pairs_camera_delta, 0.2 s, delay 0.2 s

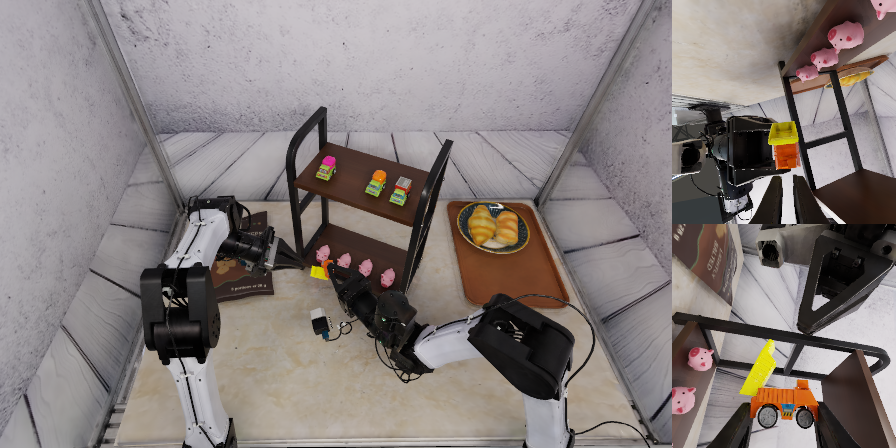R -4 111 868, -63 -59 50, -13 -56 -82, 42. L -88 86 867, 88 32 35, 12 -87 48, 7. Camera 893, 0 -67 -74

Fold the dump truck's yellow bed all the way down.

R: position x=+8 y=-20 z=-28 rotation rx=+4.0 ry=-2.4 rz=+3.0 grip=-11 | L: grip=-1
